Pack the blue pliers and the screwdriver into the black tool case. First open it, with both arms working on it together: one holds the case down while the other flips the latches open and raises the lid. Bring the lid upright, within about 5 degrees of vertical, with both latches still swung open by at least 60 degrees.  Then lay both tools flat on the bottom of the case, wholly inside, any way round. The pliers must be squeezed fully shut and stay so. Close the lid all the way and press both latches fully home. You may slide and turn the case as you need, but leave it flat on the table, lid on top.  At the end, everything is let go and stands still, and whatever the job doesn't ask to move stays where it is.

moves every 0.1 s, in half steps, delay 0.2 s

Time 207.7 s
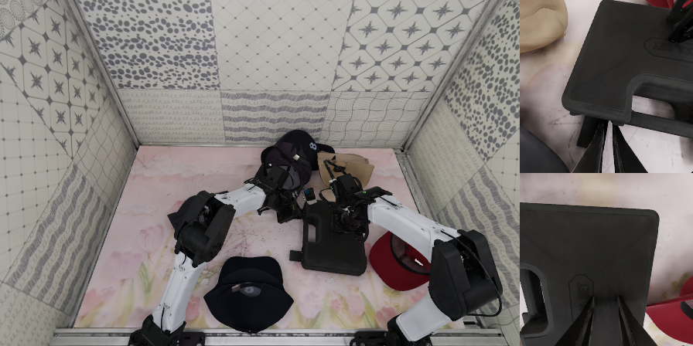C551 R571703357509597522599493491032 L538714375570571502507496400012

R490554441469496508500 L512480518504496495500
R490554441469496508500 L511480520504496495500
R490554441469496508500 L512480518504496495500
R490552441469496508500 L511482513505498495500
R490552441469496508500 L509482511505498495500
R490554441469496508500 L509482511505500495500
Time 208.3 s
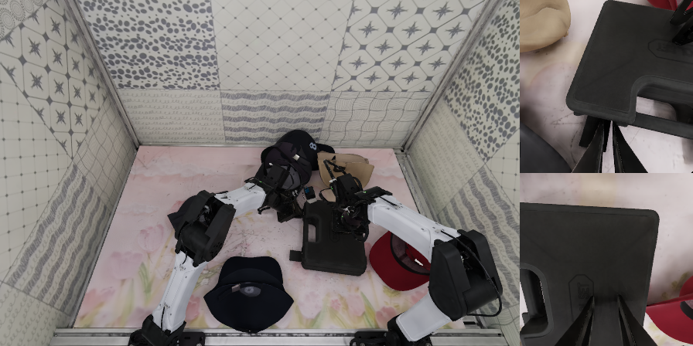C551 R571703357509597522599493491032 L539714376570571503509495400012

R490554441469496508500 L509482511505500495500
R490554441469496508500 L511482512505500495500
R490552441469496508500 L509482511505500495500
R490552441469496508500 L509482511505500495500
R490552441469496508500 L509482511505500495500
R490554441469496508500 L509482511505500495500
R490554441469496508500 L509482511505500495500
R490554441469496508500 L509482511505500495500
R490552441469496508500 L509482511505500495500
R490552441469496508500 L510482509505500495500
R490554441469496508500 L510484507505500495500
